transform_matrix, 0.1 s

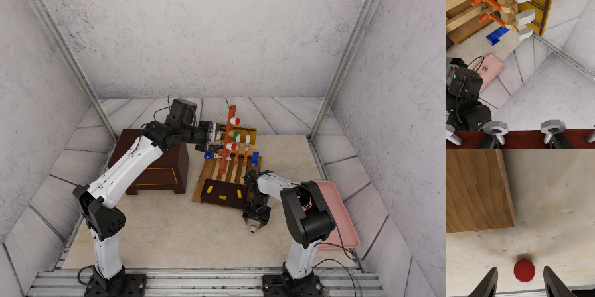R 219 -191 27, -27 10 -96, -33 -94 -1, 50. L 392 -66 353, 36 -78 -51, 69 -14 71, 48. Camera -129 -73 881, 67 1 -74, 0 -100 -1
right matrix: 0.905 -0.330 -0.269 0.219 -0.314 -0.944 0.103 -0.191 -0.288 -0.008 -0.958 0.027; gripper: 0.050
left matrix: 0.623 0.692 0.363 0.392 0.613 -0.144 -0.777 -0.066 -0.486 0.707 -0.514 0.353; gripper: 0.048

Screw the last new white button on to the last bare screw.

right matrix: 0.897 -0.330 -0.294 0.213 -0.316 -0.944 0.095 -0.190 -0.309 0.008 -0.951 0.016; gripper: 0.044
left matrix: 0.622 0.693 0.364 0.392 0.613 -0.142 -0.777 -0.066 -0.487 0.706 -0.513 0.353; gripper: 0.005
